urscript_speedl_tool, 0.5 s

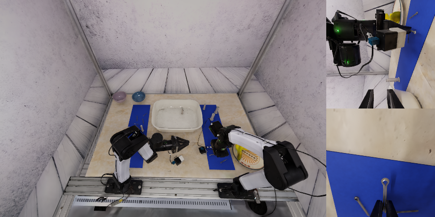R 294 824 339, 2 100 -1, -10 1 99, 3. L 110 738 369, 99 4 13, -4 100 -2, 16. Camera 862, -3 76 65, 100 4 0

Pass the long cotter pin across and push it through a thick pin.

speedl(in_tool([0.046, 0.062, -0.095, 0.00, 0.06, -0.02]), a=5) # right
rq_move(255) # right
speedl(in_tool([0.002, 0.000, 0.006, 0.00, 0.00, 0.00]), a=5) # left
rq_move(214) # left
